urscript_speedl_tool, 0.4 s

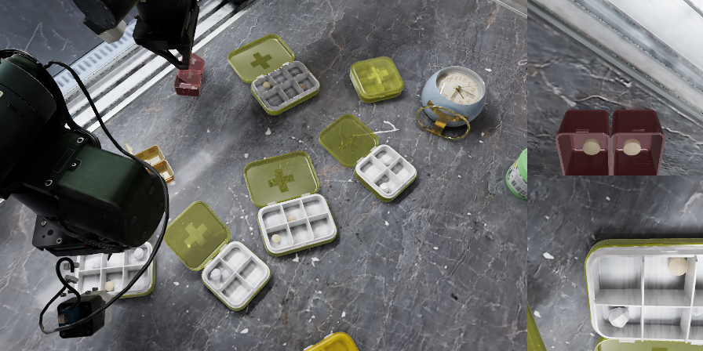R -165 492 169, 9 100 0, -99 9 -7, 9. L -120 506 461, 12 99 -1, 11 0 99, 24. Camera 569, 0 89 46, 100 0 0

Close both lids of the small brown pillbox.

speedl(in_tool([0.019, -0.010, 0.018, 0.02, -0.07, 0.01]), a=5) # right
rq_move(231) # right
speedl(in_tool([0.005, -0.001, 0.039, 0.00, -0.01, 0.00]), a=5) # left
rq_move(188) # left
